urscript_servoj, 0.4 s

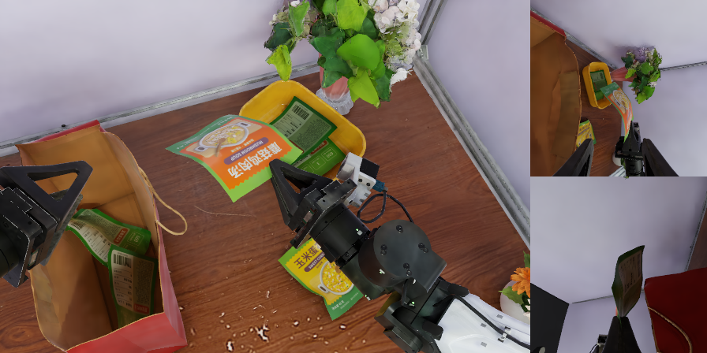R joints 30 81 41 46 8 105, 396 -96 289, 92 39 7, -5 28 -96, 2. L joints -14 85 97 -40 29 -55, 393 125 385, 62 -65 -43, 4 -53 85, 46. Camera 154 -3 774, 44 -14 -89, -31 -95 -1
servoj([0.5298, 1.4193, 0.7208, 0.7971, 0.1391, 1.8356]) # right
rq_move(249) # right
servoj([-0.2359, 1.4913, 1.6986, -0.7062, 0.5084, -0.9629]) # left
rq_move(129) # left

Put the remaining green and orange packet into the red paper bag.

servoj([0.6581, 1.5611, 0.8796, 0.8826, 0.2976, 1.9116]) # right
rq_move(255) # right
servoj([-0.2077, 1.4650, 1.6579, -0.5687, 0.6530, -1.0534]) # left
rq_move(131) # left
